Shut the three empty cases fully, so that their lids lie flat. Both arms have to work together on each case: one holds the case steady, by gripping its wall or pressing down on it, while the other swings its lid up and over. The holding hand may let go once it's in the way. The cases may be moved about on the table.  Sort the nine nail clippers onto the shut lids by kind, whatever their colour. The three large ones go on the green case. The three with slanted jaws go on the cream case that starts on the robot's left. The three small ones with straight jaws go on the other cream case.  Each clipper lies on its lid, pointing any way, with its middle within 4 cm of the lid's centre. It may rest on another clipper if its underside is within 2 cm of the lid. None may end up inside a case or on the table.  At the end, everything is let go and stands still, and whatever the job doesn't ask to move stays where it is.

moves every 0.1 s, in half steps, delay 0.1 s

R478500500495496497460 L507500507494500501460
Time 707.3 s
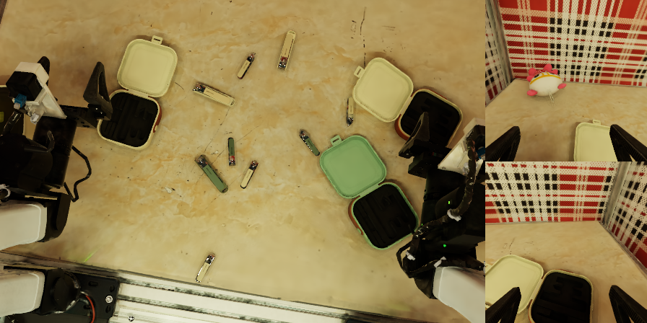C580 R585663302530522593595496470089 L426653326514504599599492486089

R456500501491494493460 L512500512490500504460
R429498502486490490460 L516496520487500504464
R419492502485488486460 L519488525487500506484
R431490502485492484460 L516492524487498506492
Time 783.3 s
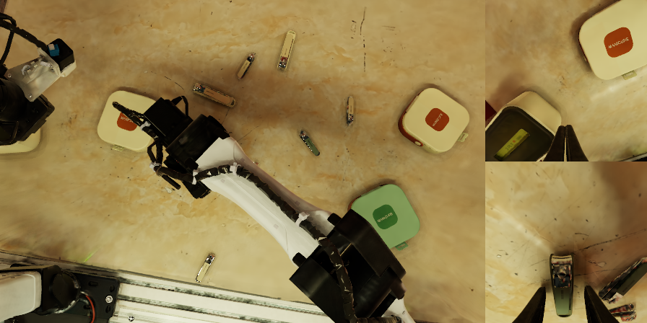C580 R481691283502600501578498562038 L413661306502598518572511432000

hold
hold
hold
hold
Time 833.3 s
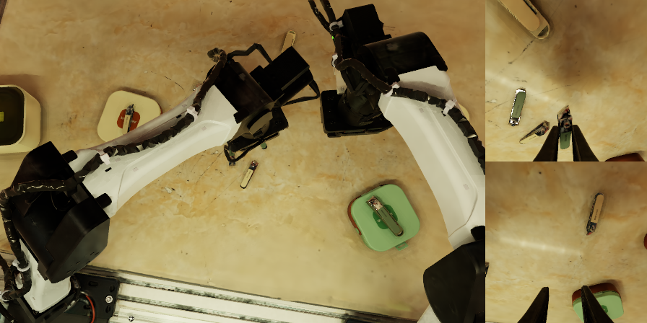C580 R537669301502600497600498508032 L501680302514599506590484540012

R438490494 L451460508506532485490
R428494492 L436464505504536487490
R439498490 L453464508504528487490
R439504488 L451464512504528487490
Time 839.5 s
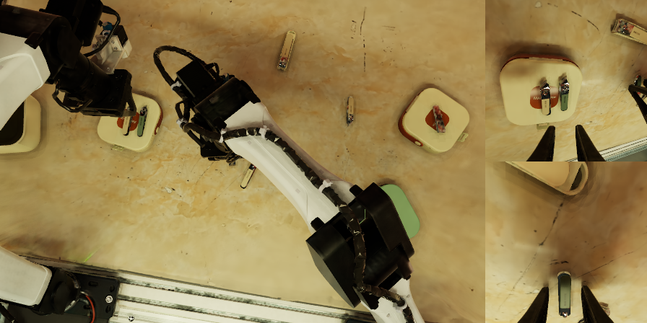C580 R490691296502600499600498507032 L445671309525597492596474486020

L501484506
L501494504
hold
hold
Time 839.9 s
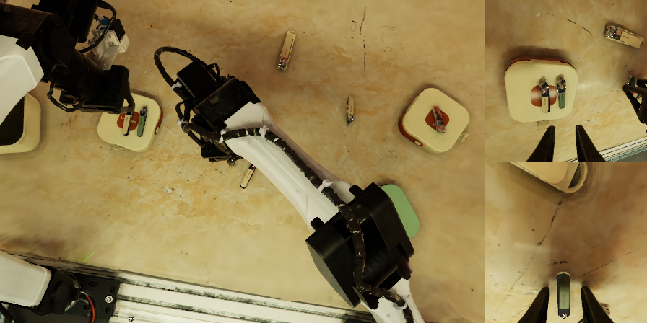C580 R490691296502600499600498507032 L445668309525597495596474486020

hold
hold
R500500500500498502468 L500502500500500500509
R500500500500498502468 L500502500500500500509
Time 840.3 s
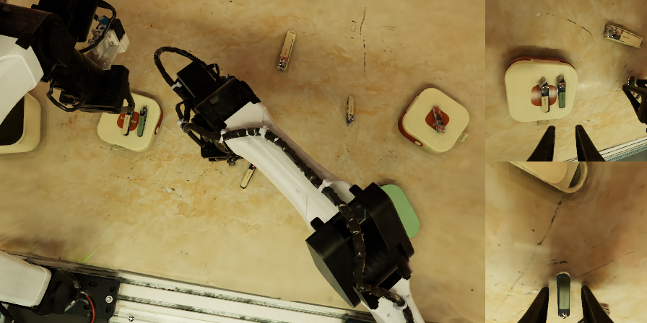C580 R490691296502600499600498507023 L445668310525597495596474486021

R500500500500498500488 L500504500500500500505
R500498500500500500490
R500498500500500500490
R500498500500500500490
hold
L500502498
L499502496
L500502498
R500476500 L500502498
R502452500
R515426504 L518502497502500500500
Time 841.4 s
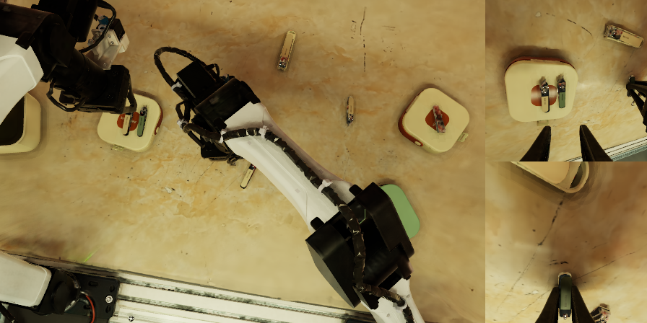C580 R490691296502600499600498507011 L445668310525597495596474486028

R528404509 L538502498504500499500
R534400508 L546502496506498499500
R557404513505500503490 L565502499510496500500
R574412518507502505490 L571500502514492500500
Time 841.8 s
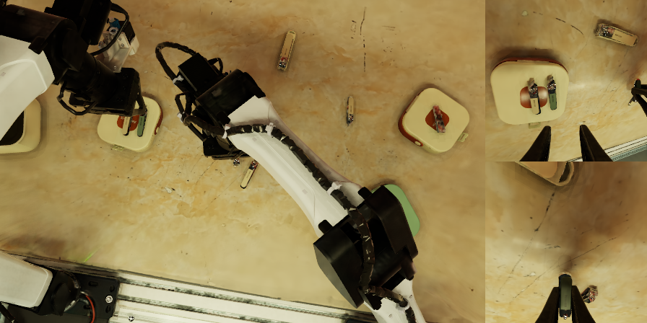C580 R493685295503600496600498508011 L450668308525597495595474484028

R590424517507500505490 L580496507518492499500
R569444511 L559494510516490497500
R565458511 L561492514518488497500
R567468513505498503490 L569494515520488497500
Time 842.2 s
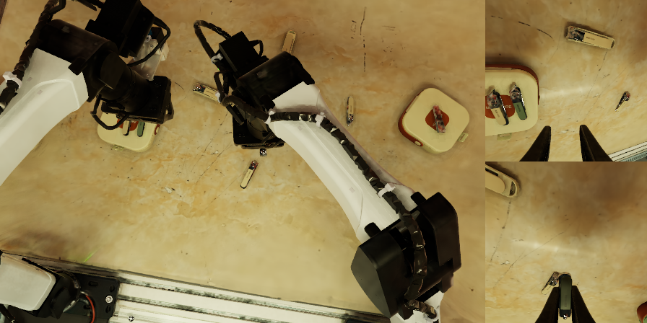C580 R506678298502600497600498506011 L462669307526597499595475482028

R581472513505498503490 L583494512524488496500
R564466518509498505490 L571494510520490497500
R567462523511498504490 L569494515522488496500
R567462523513496504490 L572494518524486496500
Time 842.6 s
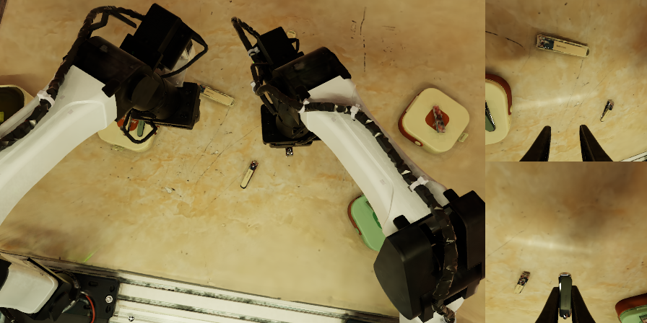C580 R518678298503600494600497505011 L473669306526596506595475481028

R577466521511496504490 L585496520526486496500
R562468518511498504490 L572496518522490496500
R566468521511498504490 L575500522522488496500
R568468521511496502490 L580502527524486496500
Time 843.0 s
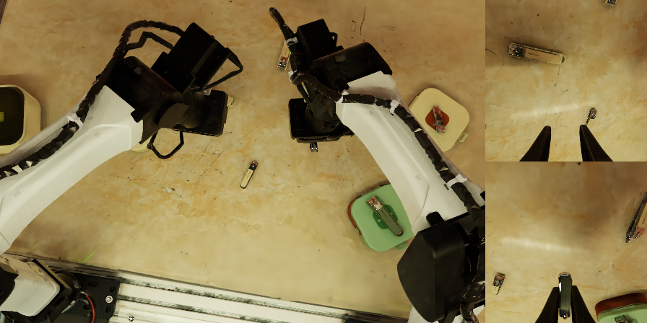C580 R529678300502600494600498505011 L484668305527595515595476481028

R581470521511496502490 L594500529528486495500
R564468518511498502490 L579498525523490494500
R568468519511498502490 L580494527523488494500
R570468520511496502490 L584494530525486494500
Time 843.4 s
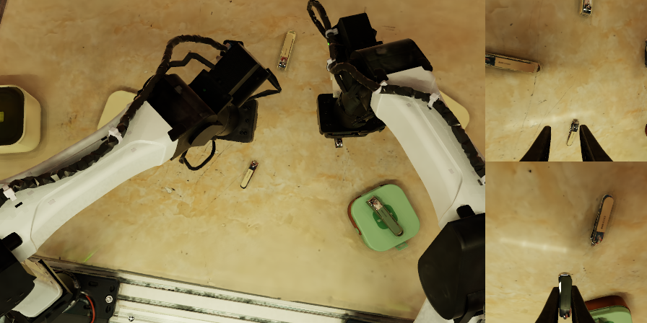C580 R540678302501600494600499505011 L495669305527593523595478480028

R580470519510496500490 L596496530527486493500
R565470515510496500490 L581498523523490494500
R569470515510498500490 L581498521523488494500
R572468516510496500490 L583496524525488492500
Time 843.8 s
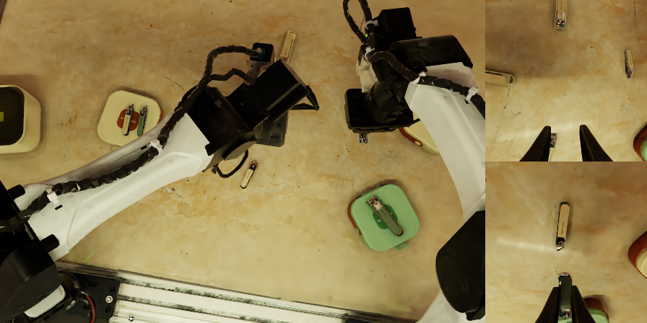C580 R552678304501600495600499504011 L507669305527591532596478480028

R582468518510496500490 L596494528527486491500
R568468517510496500490 L579498521523490492500
R570472518510498500490 L580500519523490494500
R571474522510496498490 L583500520523488494500
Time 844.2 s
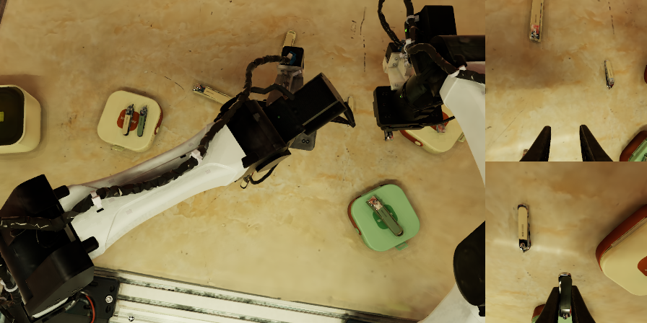C580 R563678305500600495600500504011 L519669306528587540596478480028

R580478527510496498490 L597500522525488492500
R565480525510496498490 L574504518521488494500
R560500520506498499490 L569518511519490495500
R549516516 L565522515519488495500
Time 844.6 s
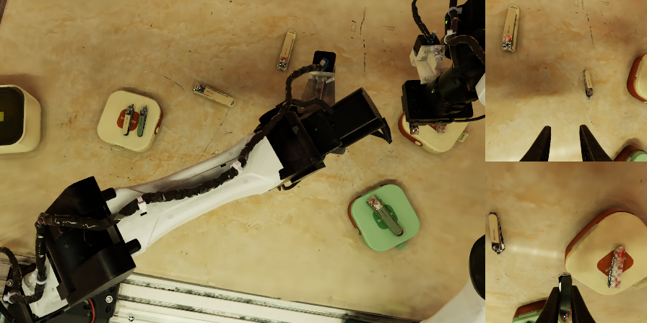C580 R574676307500600499600500504011 L531669306529583547595478480028

R545522517 L570526518519490495500
R542518519 L564526518519490495500
R534504519506498499490 L545518513515492495500
R523502518508498499490 L533518513513492494500
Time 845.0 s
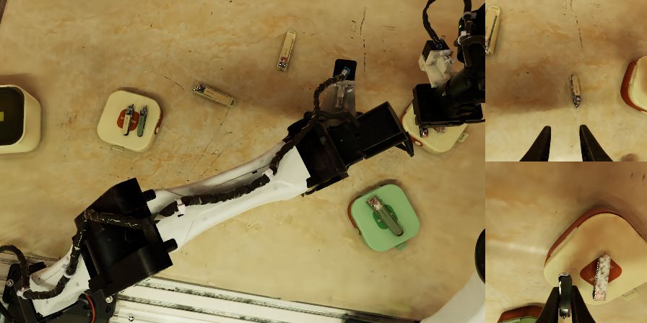C580 R580680307500600496600501505011 L540674307528580553596479480028

R513504518506498499490 L525518514513492494500
R509508515 L525520516513492492500
R508510511 L525526514511494494500
R508512509 L522528510511494494500
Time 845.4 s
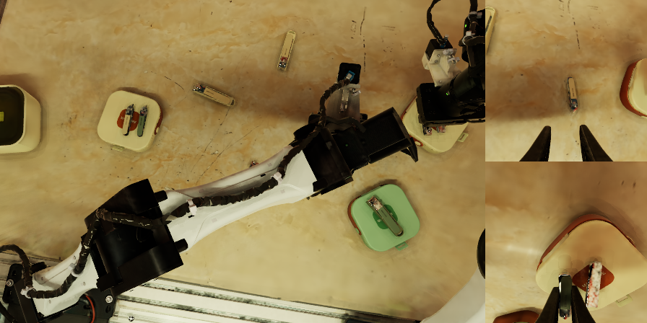C580 R581681309500600498600500507011 L542675308528578555596479481028

R507512507 L520530509510494496500
R507514505 L519530507510494496500
R506516501 L517534505510494496500
R506514499 L515530506508496497500
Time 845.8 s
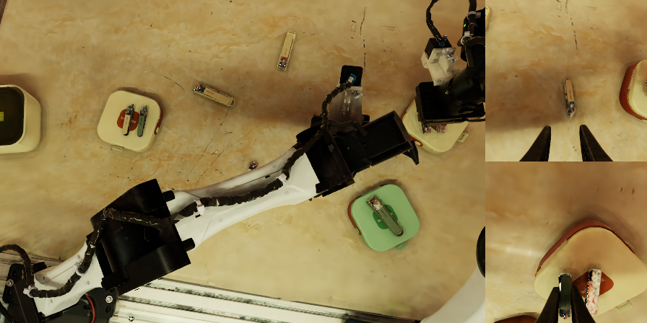C580 R582682310500600499600500507011 L543677308529577557596478481028

R506510501 L511524506508496497500
R506506501 L509522507506496499500
R506504501 L507524505506496499500
R506504501 L505522505506494499500
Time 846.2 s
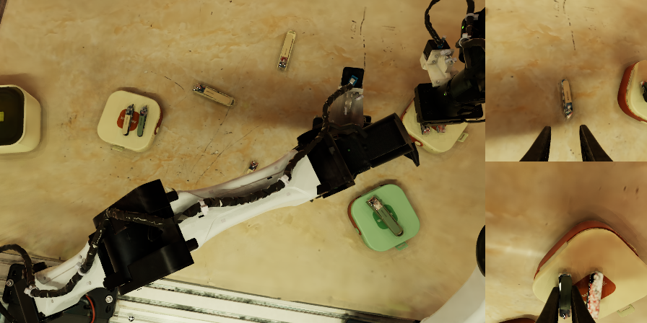C580 R582683310500600499600500507011 L544677308530576558595477481028

R506504501 L505522505506494499500
R506504501 L505522503
R504502501 L502518502
L500506502
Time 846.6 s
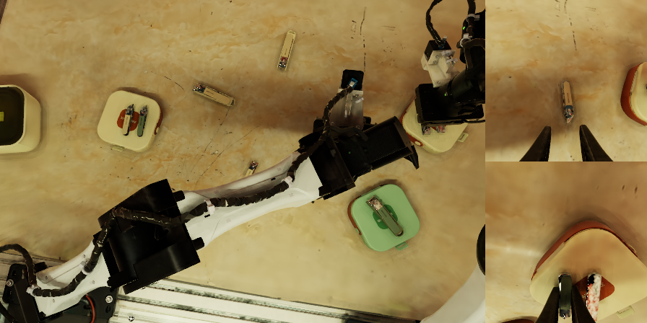C580 R582684309500600498600500506011 L545680309529575560596478482028

hold
L500494502
L500494500
L500496500
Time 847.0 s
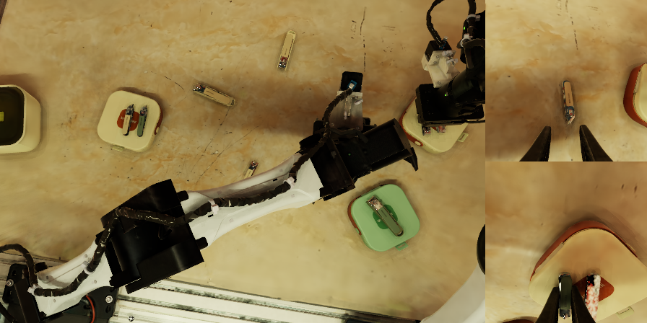C580 R582684309500600498600500506011 L545681309528574561596478482028

L500496500
L500496500
L500496500
L500496500
L500496500
L500496500
hold
L500496500
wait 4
R500500500500500500514 L505506507
R500500500500500500508 L513516514
R500484500500500500506 L520526523
R500468498 L525542528498502502500
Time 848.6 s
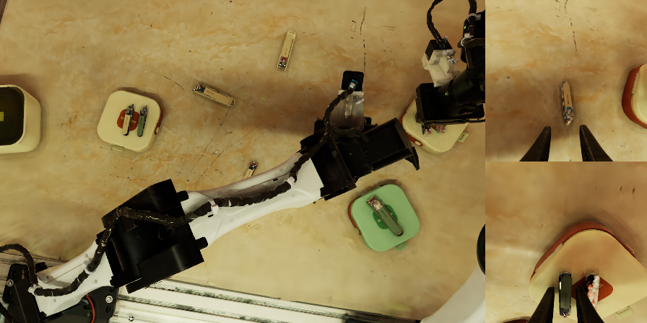C580 R583684310500600499600500506020 L546680309529574561596477482028

R500450498 L517552528
R499444492 L508552525497502507500
R498444488 L503542518497504505500
R497452484 L506528513
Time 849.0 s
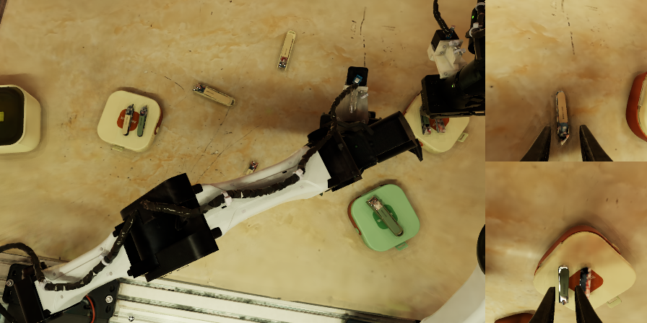C580 R583678312500600501600500506019 L549685313528574561596477483028

R497456484 L508520511
R497460484 L510518510
R500460488 L510522509
R500462488 L508524509
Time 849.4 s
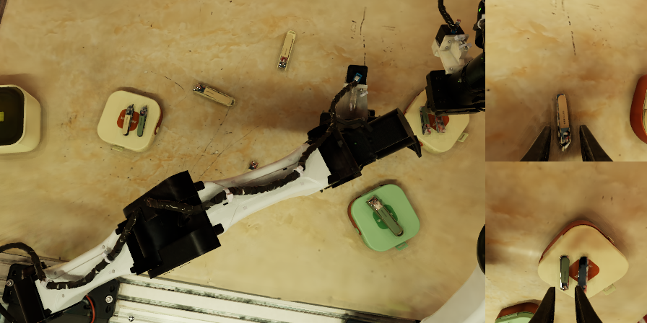C580 R583674312500600500600500506019 L549686314528574561596477483028

R500462488 L508526509
R500462488 L506524511
R500464488 L506522511
R500470490 L504520510
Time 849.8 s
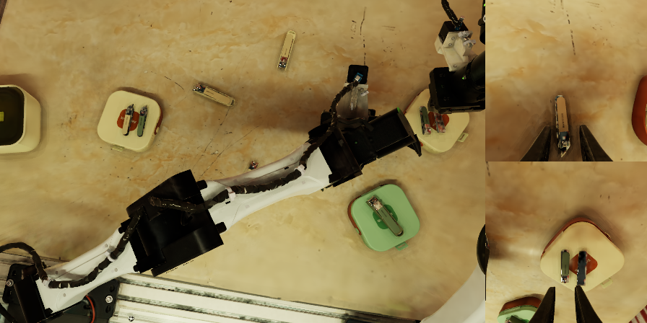C580 R583671311500600499600500507019 L550688315529574561596477483028

R500476490 L503518508
R500478490 L505518505
R501480492 L505518505
R501480492 L505518503
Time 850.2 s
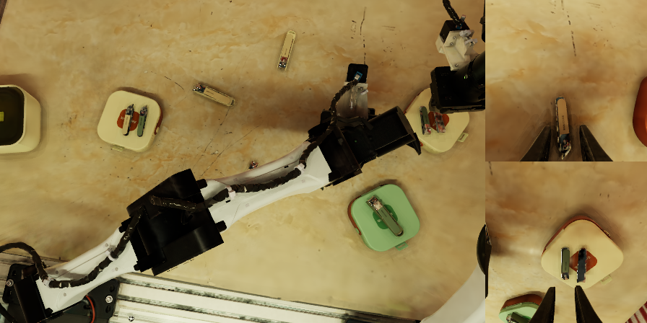C580 R583670311500600498600500507019 L550688315529574561596477483028

R501480494 L503516504
R501480496 L503510504
R502482498 L505500503
R502490500 L502500502
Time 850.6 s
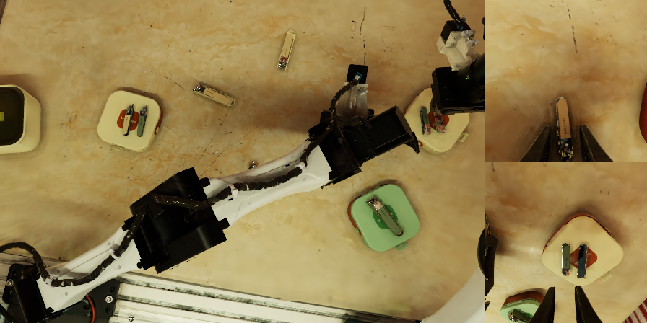C580 R582669310500600499600500507019 L550690316528575560596478482028

hold
R502504500
R502504500
R502504500
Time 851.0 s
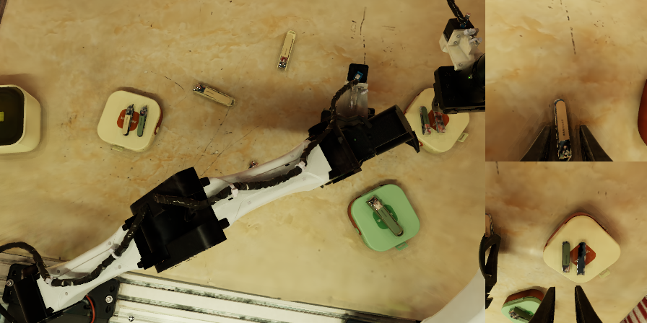C580 R582667310500600500600500507019 L550690316529575560596478481028

R502504500
R502504500
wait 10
R500502500500500500514 L498500498500500502472
R500502500500500500514 L498500498500500502472
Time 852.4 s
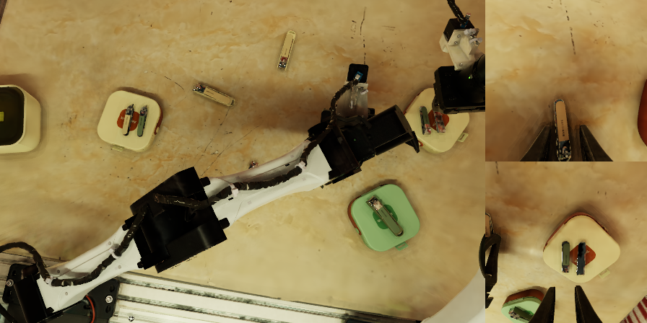C580 R582667310500600500600500507022 L550690316529575560596477481020

R500502500500500500508 L500498498500500500489
L498500498498500502489
L498500498498500502489
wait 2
R500504498
R500504498
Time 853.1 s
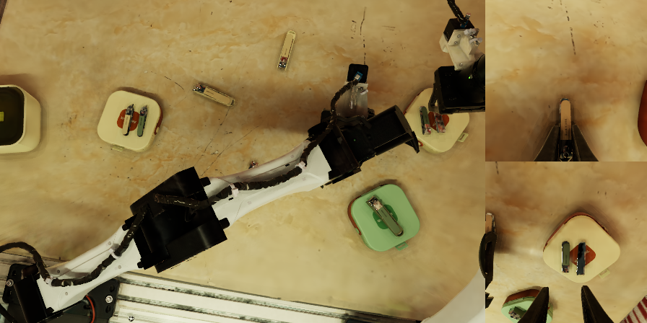C580 R582667310500600500600500507032 L550690316529575560596478481011

hold
L500476500
L502452500
L488430500
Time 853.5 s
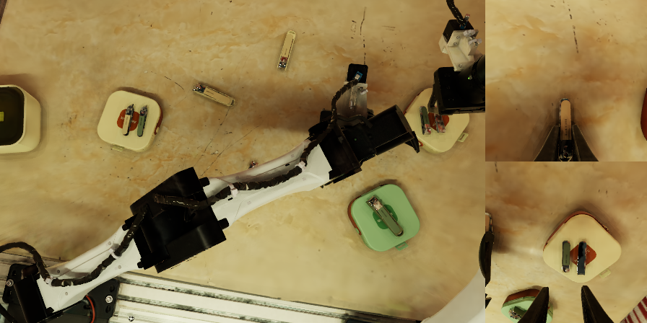C580 R582668310500600499600500507032 L549690315527576559596480482011

L474408502503500493490
L468404503503500491490
L453396508506500487490
L443400512508502485490
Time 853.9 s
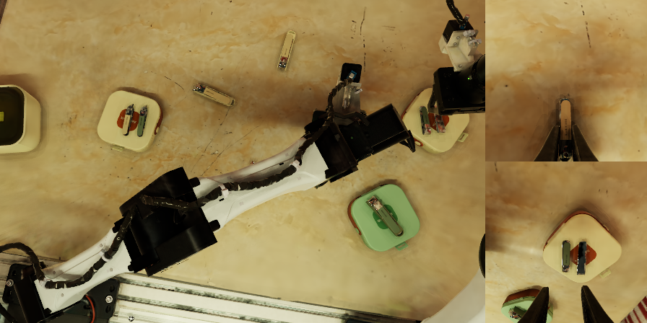C580 R582668310500600499600500507032 L543686314523579557597484483011

L431416510508502485490
L464428512509504482490
L468436514511504480490
L463442510511506480490
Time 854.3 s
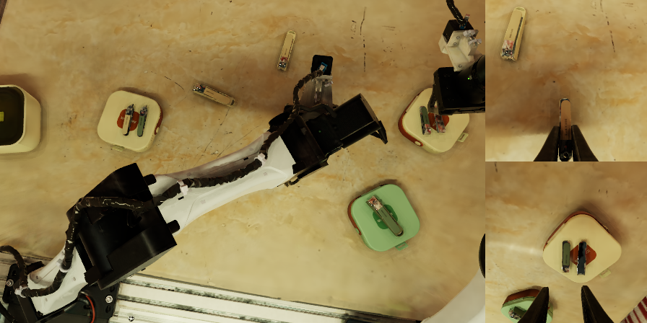C580 R582668310500600499600500507032 L530681314522580556597485484011

L440450504509506484490
L464440512511504482490
R485500494500502500500 L467434518515504479490
R468500489500504500500 L464438514514504477490
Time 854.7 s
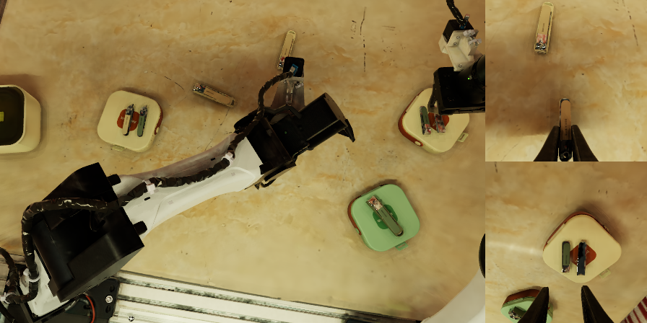C580 R582668310500600499600500506032 L519681313522581555597485483011

R455496485500506500500 L441448508511504482490
R461482495504504499500 L462446513511504482490
R447472497508506499500 L464444514513504482490
R436472491510510498500 L459448511513506482490
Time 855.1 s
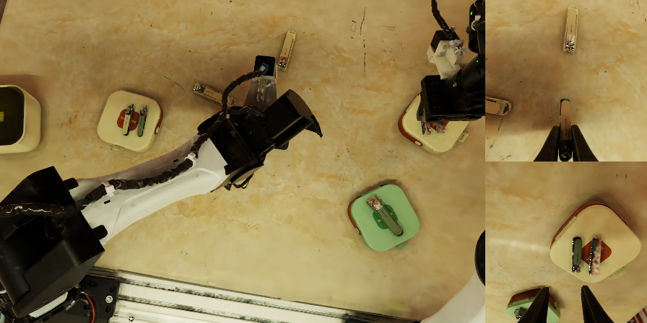C580 R578671307500600495600501504032 L508680313523580555597484483011

R422476481508512499500 L438454506511506484490
R437478488508510499500 L457452511511504484490
R436478491508512499500 L462450515513506482490
R431480489508516499500 L459452511513508482490
